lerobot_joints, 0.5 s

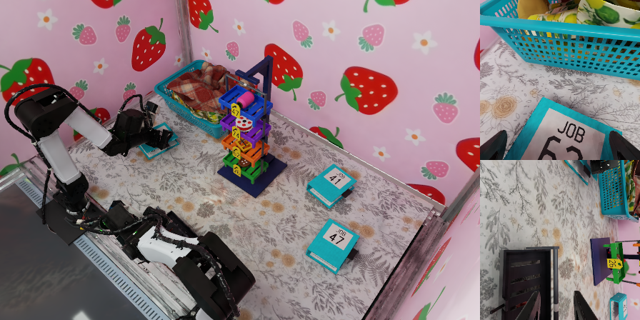R joints 92 77 43 -20 41 -20, 102 11 125, 64 45 -62, 71 -6 70, 33. L joints -4 90 22 38 -15 -5, 370 331 63, 85 22 -48, 23 -97 -4, 95. Camera -173 -534 1025, 49 43 -76, 65 -76 -1
{"right_j1.pos": 91.8, "right_j2.pos": 77.4, "right_j3.pos": 42.5, "right_j4.pos": -19.9, "right_j5.pos": 41.4, "right_j6.pos": -20.0, "right_grip.pos": 34, "left_j1.pos": -3.6, "left_j2.pos": 89.9, "left_j3.pos": 21.6, "left_j4.pos": 38.3, "left_j5.pos": -15.3, "left_j6.pos": -5.4, "left_grip.pos": 100}

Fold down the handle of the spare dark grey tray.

{"right_j1.pos": 91.5, "right_j2.pos": 78.0, "right_j3.pos": 42.2, "right_j4.pos": -19.3, "right_j5.pos": 41.5, "right_j6.pos": -20.2, "right_grip.pos": 34, "left_j1.pos": -3.6, "left_j2.pos": 89.9, "left_j3.pos": 21.6, "left_j4.pos": 38.3, "left_j5.pos": -15.3, "left_j6.pos": -5.4, "left_grip.pos": 100}
